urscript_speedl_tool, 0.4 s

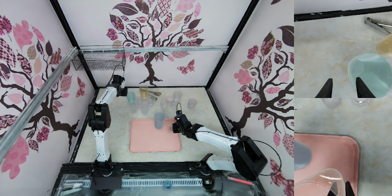R 203 816 412, -14 80 58, 99 8 13, 12. L -205 753 686, 12 82 55, 99 -5 -14, 35. Camera 896, -1 77 64, 100 1 0

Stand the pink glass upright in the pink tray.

speedl(in_tool([0.001, 0.001, 0.000, 0.00, 0.00, 0.00]), a=5) # right
rq_move(235) # right
speedl(in_tool([0.002, 0.000, 0.001, 0.00, 0.02, 0.00]), a=5) # left
rq_move(154) # left
